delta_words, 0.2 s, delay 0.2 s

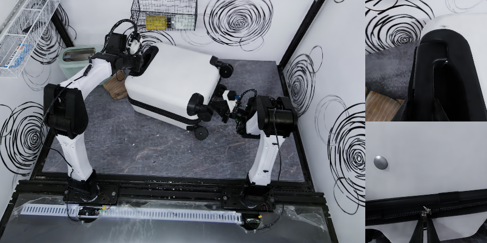R 149 794 562, -88 7 48, 48 4 88, 6. L -184 693 725, 31 64 70, 92 0 -40, 29. Camera 894, 1 86 51, 100 -2 0

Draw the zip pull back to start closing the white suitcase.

R left 19 up 5 near 30 tipaway 2 ccw 2 tipright 1 close 5 L right 0 tipaway 0 close 6
